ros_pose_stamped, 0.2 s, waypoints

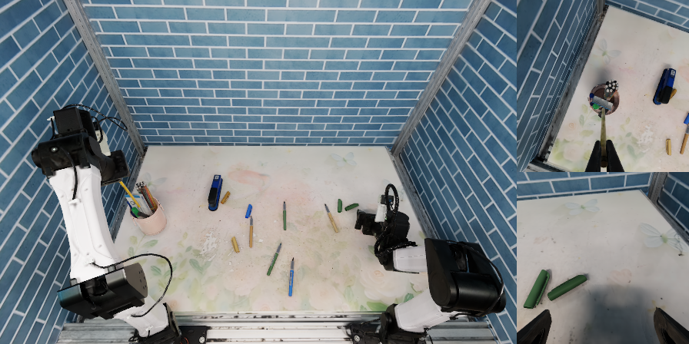R 373 -353 61, 88 -12 -46, -14 -99 -1, 92. L 324 432 343, 50 17 -85, 36 -93 3, 4. Camera -120 73 888, 64 -2 -77, -1 -100 1
right_pose: {position: {x: 0.3726, y: -0.3532, z: 0.0610}, orientation: {x: 0.852, y: -0.062, z: 0.519, w: 0.033}}
right_gripper: {position: 0.0918}
left_pose: {position: {x: 0.3242, y: 0.4323, z: 0.3433}, orientation: {x: -0.946, y: -0.178, z: -0.269, w: 0.037}}
left_gripper: {position: 0.0044}

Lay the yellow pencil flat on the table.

right_pose: {position: {x: 0.3727, y: -0.3532, z: 0.0610}, orientation: {x: 0.852, y: -0.062, z: 0.519, w: 0.033}}
left_pose: {position: {x: 0.3349, y: 0.4302, z: 0.3503}, orientation: {x: -0.938, y: -0.177, z: -0.296, w: 0.020}}
left_gripper: {position: 0.0000}
